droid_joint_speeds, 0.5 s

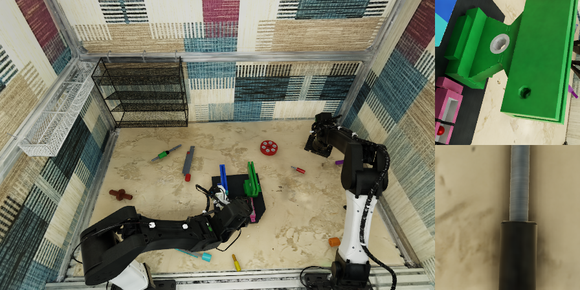R joints -5 129 99 -33 9 21, 528 -387 31, 41 -20 -89, -48 -88 -2, 53. L joints -65 87 39 16 -26 -90, 238 -33 121, 72 -50 -48, 23 -48 84, 23. Camera -147 70 872, 65 -2 -76, -4 -100 -1

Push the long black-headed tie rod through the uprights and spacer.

[0.00, 0.09, 0.03, 0.04, -0.01, -0.01, 0.43, 0.00, 0.00, 0.00, 0.00, 0.00, 0.00, 0.76]
